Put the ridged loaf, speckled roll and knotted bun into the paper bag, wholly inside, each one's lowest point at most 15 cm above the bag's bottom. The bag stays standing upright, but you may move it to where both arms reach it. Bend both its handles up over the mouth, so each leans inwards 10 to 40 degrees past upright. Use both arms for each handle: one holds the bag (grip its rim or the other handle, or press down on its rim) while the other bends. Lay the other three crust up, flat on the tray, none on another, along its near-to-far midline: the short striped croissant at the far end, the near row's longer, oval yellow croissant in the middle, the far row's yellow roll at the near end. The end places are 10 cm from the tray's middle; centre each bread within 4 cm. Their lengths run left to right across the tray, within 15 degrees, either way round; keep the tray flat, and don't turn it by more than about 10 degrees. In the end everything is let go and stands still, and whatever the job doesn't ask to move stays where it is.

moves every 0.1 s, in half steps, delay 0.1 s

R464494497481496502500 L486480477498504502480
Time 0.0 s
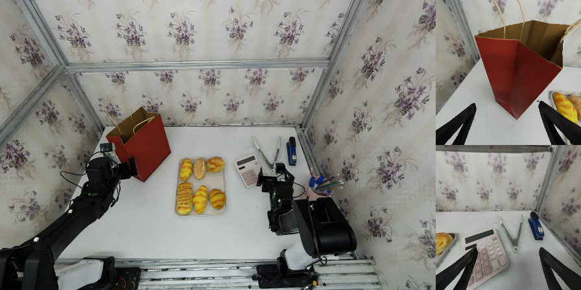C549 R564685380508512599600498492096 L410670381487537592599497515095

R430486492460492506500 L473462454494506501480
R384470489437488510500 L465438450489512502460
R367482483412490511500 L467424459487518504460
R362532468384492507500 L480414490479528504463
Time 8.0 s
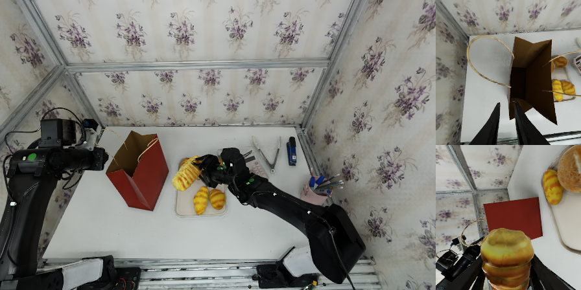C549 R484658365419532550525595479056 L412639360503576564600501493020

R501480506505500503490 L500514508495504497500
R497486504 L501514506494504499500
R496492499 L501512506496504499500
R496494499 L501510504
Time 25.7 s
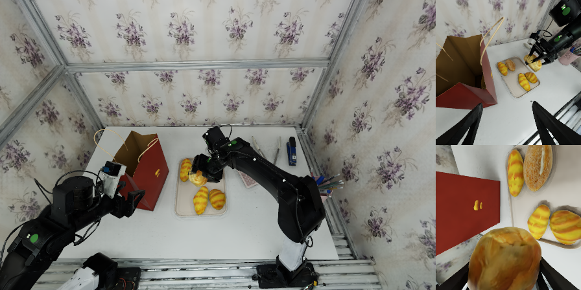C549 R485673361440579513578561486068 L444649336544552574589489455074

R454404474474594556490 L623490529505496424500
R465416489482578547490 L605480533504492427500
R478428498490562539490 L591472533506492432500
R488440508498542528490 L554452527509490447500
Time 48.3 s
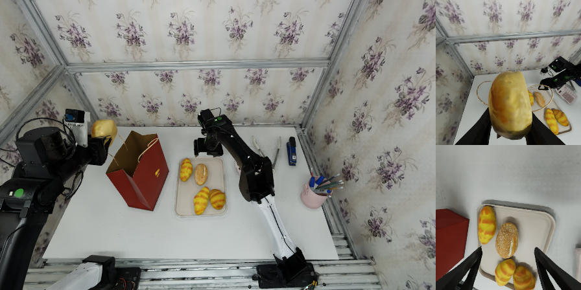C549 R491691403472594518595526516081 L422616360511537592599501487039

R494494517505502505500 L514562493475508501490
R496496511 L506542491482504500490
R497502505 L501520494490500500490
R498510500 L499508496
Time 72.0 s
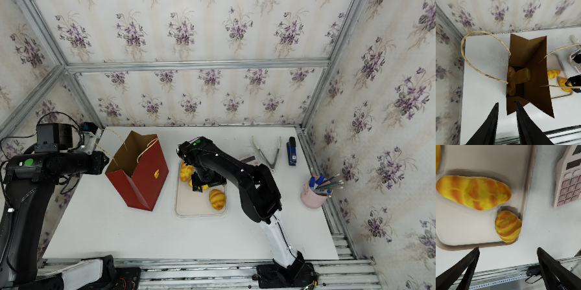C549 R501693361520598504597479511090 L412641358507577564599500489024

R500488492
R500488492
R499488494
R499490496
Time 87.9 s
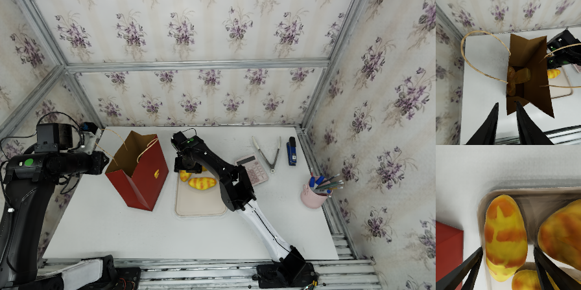C549 R469713394481596518598519505079 L412641358507577564599500489024

R493504495498498502460
R497504495498500500475
R502502498500500498489
R504500499500500498489
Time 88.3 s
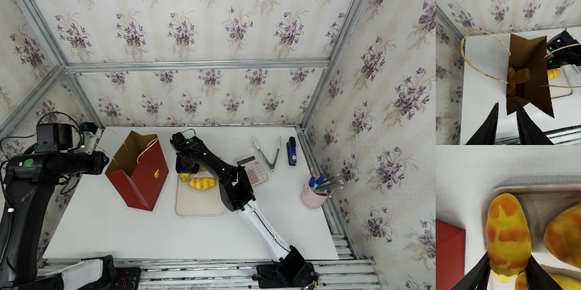C549 R468713394479596517598520506047 L412641358507577564599500489024

R506500499500500498489
R506472499504502499490
R506446499511502498490
R506404499520504500490
R504362501528506502490
R506346501534500505490
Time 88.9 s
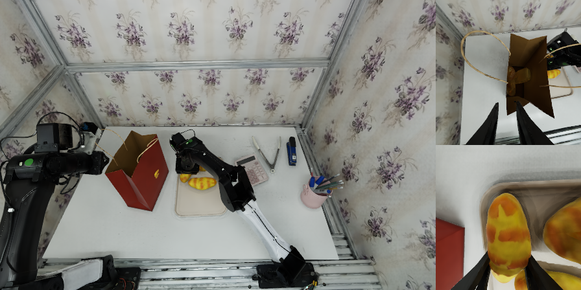C549 R468712392481596518598519506047 L412641358507577564599500489024

R509344504535494507490
R529384486524470503490
R538422471518448502490
R549456449509420498490
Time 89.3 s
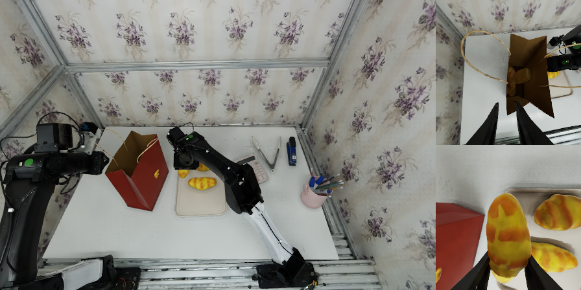C549 R470696388479594525597518514047 L412641358507577564599500489024

R549466436504400501490
R550462435505388505490
R551460431505382507490
R551460420503378507490
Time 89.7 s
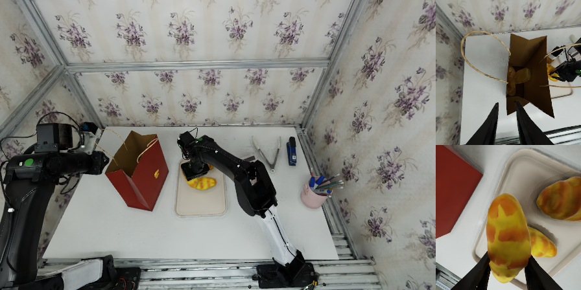C549 R479698376475597509583516554047 L412641358507577564599500489024

R550464414499374504490
R555472409498378502490
R562476406494382501490
R557474420494402501490
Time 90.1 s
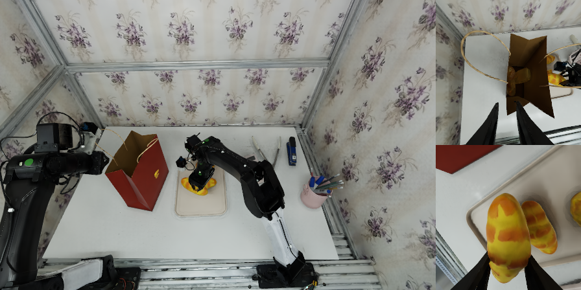C549 R484698366475597493546518587047 L412641358507577564599500489024

R548470436495422503490
R531466459499450506490
R522466474499470506490
R513464484500484508490
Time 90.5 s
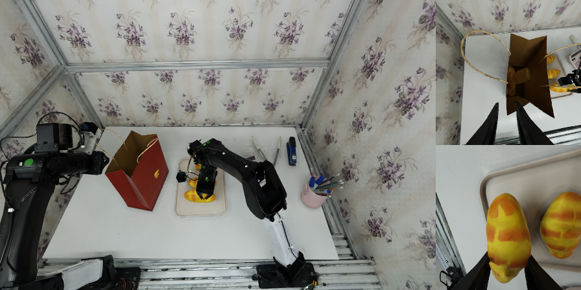C549 R491700356483597481506521598047 L412641358507577564599500489024

R513466488501492506490
R510466490501494506490
R510466490501496506490
R508470491499498506490
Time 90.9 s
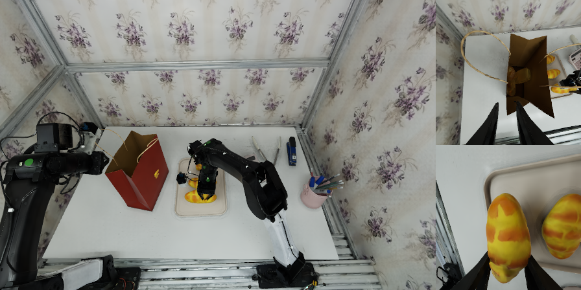C549 R491698355483597480501520598047 L412641358507577564599500489024

R505482493
R505496497
R504504501
R502506500
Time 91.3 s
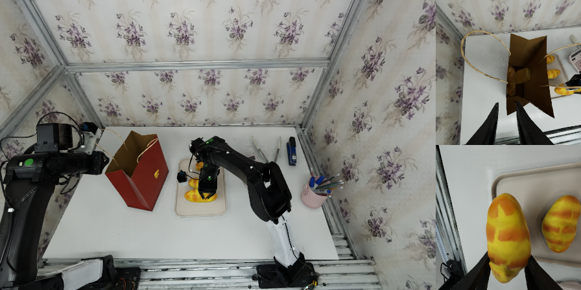C549 R492694354481596480500520598047 L412641358507577564599500489024

R500504502
R500506502
R500504502
R498504502
R498506502
R500504502
R500504502
R500504502
R500504502
R500504502
R500504502
R500504502
R500504502
hold
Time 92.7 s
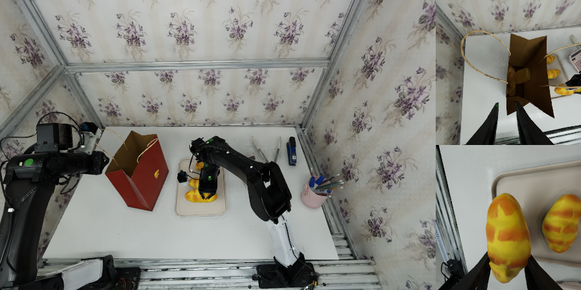C549 R492695354481596479500521598047 L412641358507577564599500489024

hold
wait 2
R498528502
R498558502
R500580498
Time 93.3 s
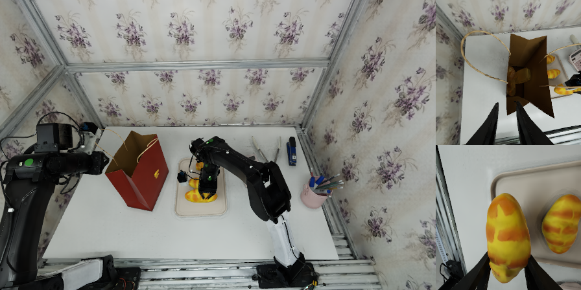C549 R492696354481596480500521598047 L412641358507577564599500489024

R500588500
R495572505
R492560509505500503490
R493536507505500503490
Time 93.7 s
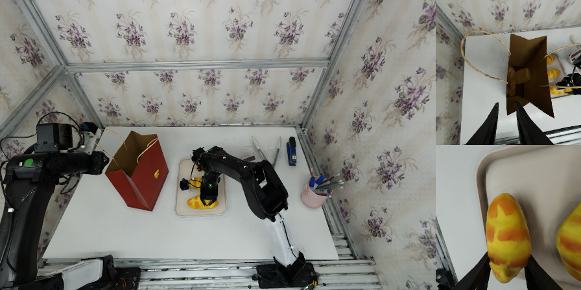C549 R493709354483596478500523597047 L412641358507577564599500489024

R495520503
R498508502504500503520
R500506498502500500520
R503506495500500500514
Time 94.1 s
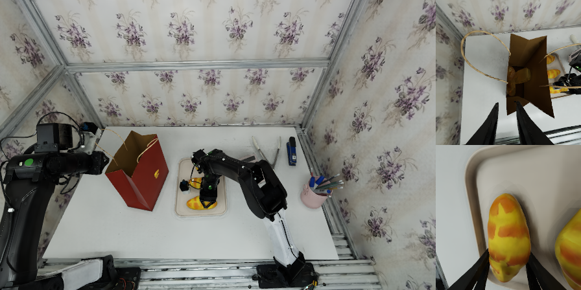C549 R492712355481596480500520598058 L412641358507577564599500489024

R503504495
R509464504
R516422513
R516382522505506505500
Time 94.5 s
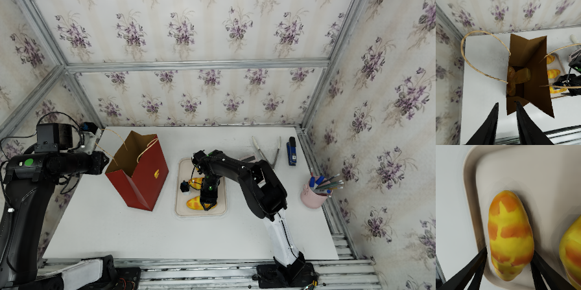C549 R493713354481596479500521598065 L412641358507577564599500489024

R514358523510508510500
R497350504523526527500
R477348491536542544500
R460350484547558560500
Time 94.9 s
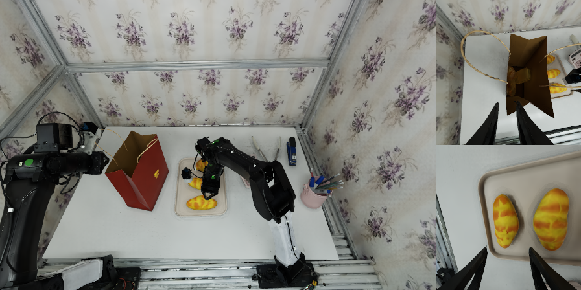C549 R495695358474596487508515599065 L412641358507577564599500489024

R438350492555566570500
R413350505560572577460
R402348519561578582460
R390344531563582582460
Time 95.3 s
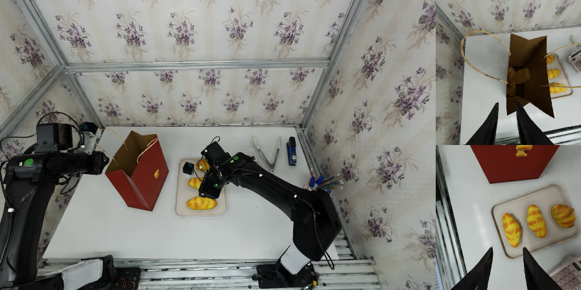C549 R491678351452586515530500595046 L412641358507577564599500489024

R383334536565586584474
R376330538562584586486
R382328538560584586500
R404346542552578578500
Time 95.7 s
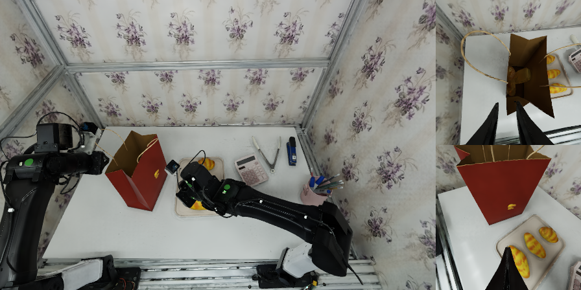C549 R469660348438555556561489578000 L412641358507577564599500489024

R422356542545572570500
R464372538535554558500
R494390531525538546500
R511414525516526534500
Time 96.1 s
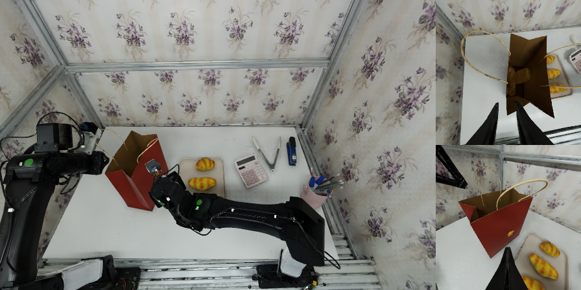C549 R456650350446530578580492559000 L412641358507577564599500489024

R509430516511518527500
R506438511510512522500
R502442509508510520500
R501450506507508518500
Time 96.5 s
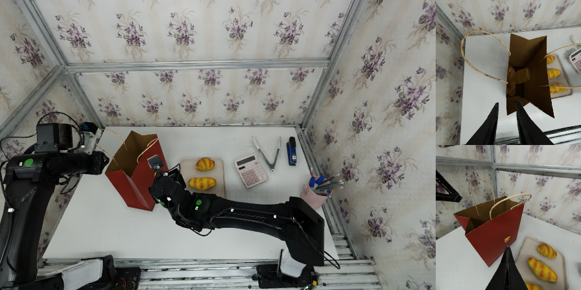C549 R457646352450524583585495553000 L412641358507577564599500489025

R500466502506504511500
R500484498503502507500
R501496496
R499502496
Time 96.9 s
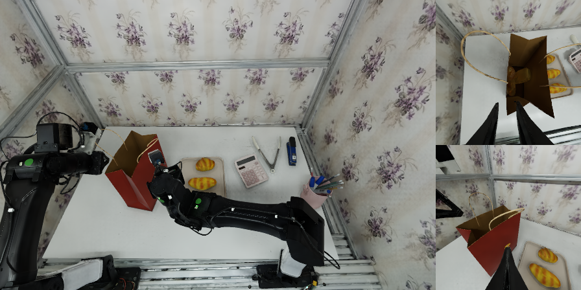C549 R457640353451518585587500550000 L412641358507577564599500489025

R501504496
R500504498
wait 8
L500520508490502500500
L501540516479502502500
L500554520475502503500
L500556520477502504500
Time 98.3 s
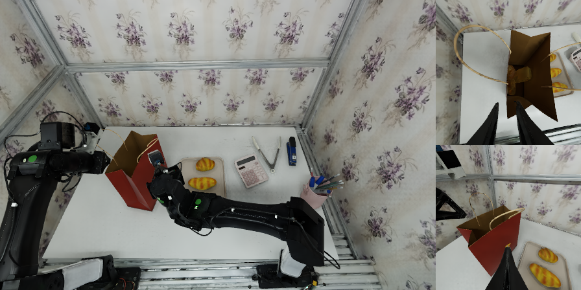C549 R457640353451518585587500550000 L412645359508580559599499489025

L503544517489502504500
L505540513
L504530511
L500514510
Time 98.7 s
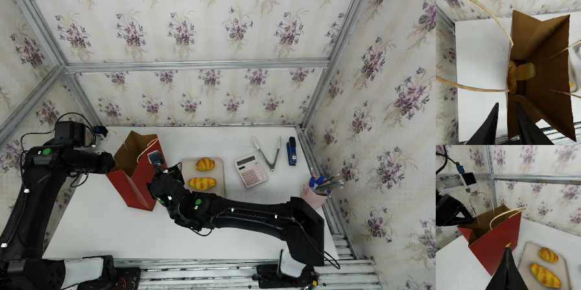C549 R457641353451518585586500550000 L413652362507585553599499488025

L500502508
L501502506
R485504522 L501504504500500500476
R471508541 L501504504500500500476
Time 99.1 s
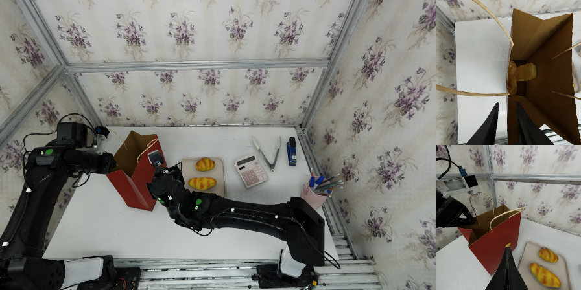C549 R457640353451518585586500550000 L413653362507584553599499488017

R459510561 L502506502500500500492
R449514573 L502504502
R452502556 L502504502
R458484534 L502504500
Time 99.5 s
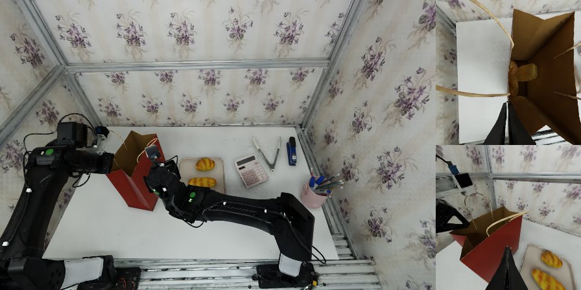C549 R452642360451519585587500550000 L412653363506584554599500488001

R462470519 L502504500
R462470515 L500504500
R458484516 L500504500
R454500517500500492500 L500504502
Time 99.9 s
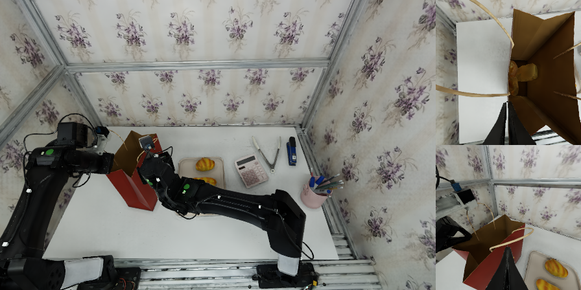C549 R448635363450516585587503550000 L412653363506584554599500488002

R448508514498500489500 L500504502
R446510514500498490500 L500504502
R447514512500498492500 L500504500
R447518512500500492500
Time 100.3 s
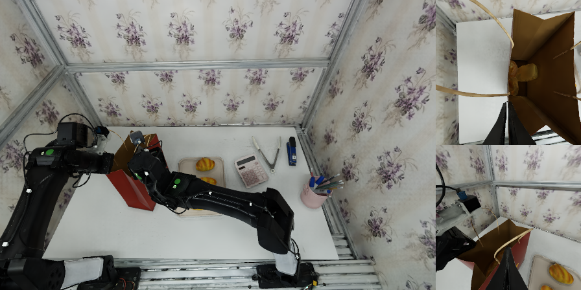C549 R442632365450516585586503550000 L412653363506584554599500488002

R453520511500500492500 L500504502
R457522510500500492500 L500504502
R465524509500500492500 L500504500
R467522512499500494500 L500504502
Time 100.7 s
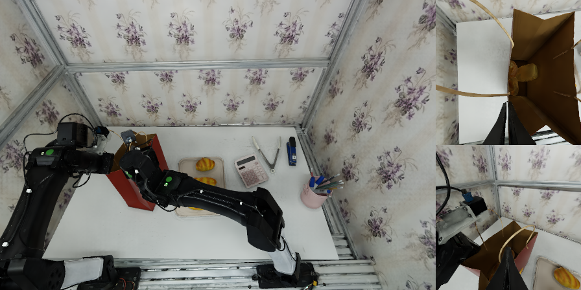C549 R436632365450517585586502551000 L412653363506584554599500488002

R467524510 L500504502
R469524510 L500504502
R472524509
R474524507
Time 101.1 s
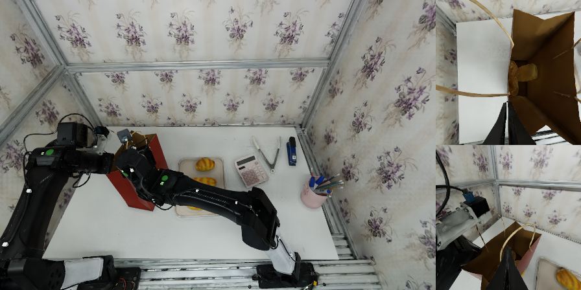C549 R434632366450518585586501551000 L412653363506584554599500488002

R476522507
R476522507
R478522506
R480522506
